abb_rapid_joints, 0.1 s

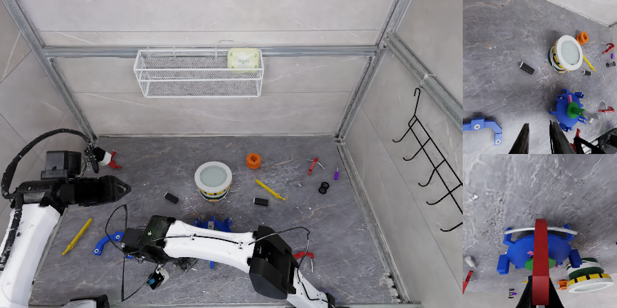R joints 75 125 114 -84 23 -59, 167 61 121, 34 -20 -92, 69 71 10, 10. L joints 4 68 71 -58 27 -7, 297 250 246, 52 -43 -74, -9 -89 45, 20. Camera -120 -51 885, 65 -1 -76, -2 -100 0
T_ROB_R: MoveAbsJ [75.3,124.6,113.6,-84.4,22.6,-59.2], vmax, fine, tool0;
T_ROB_R: g_MoveTo 9.8;
T_ROB_L: MoveAbsJ [3.8,68.4,70.6,-57.9,27.3,-7.1], vmax, fine, tool0;
T_ROB_L: g_MoveTo 19.6;

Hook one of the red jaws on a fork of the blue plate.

T_ROB_R: MoveAbsJ [75.2,130.4,116.8,-88.2,25.6,-58.3], vmax, fine, tool0;
T_ROB_R: g_MoveTo 0.0;
T_ROB_L: g_MoveTo 19.4;
